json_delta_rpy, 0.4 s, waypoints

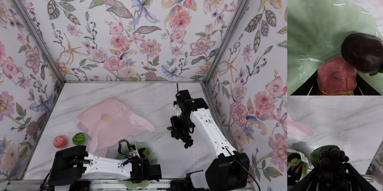R 255 -255 170, 15 1 -99, 18 -98 1, 62. L 103 -48 31, 44 -4 -90, 29 -94 19, 65. Camera -127 -62 884, 64 -1 -77, 0 -100 1

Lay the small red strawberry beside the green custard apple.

{"right": {"position": {"x": 0.1, "y": 0.0, "z": 0.2}, "grip": 0.55}, "left": {"position": {"x": 0.1, "y": -0.6, "z": 2.1}, "grip": 0.64}}
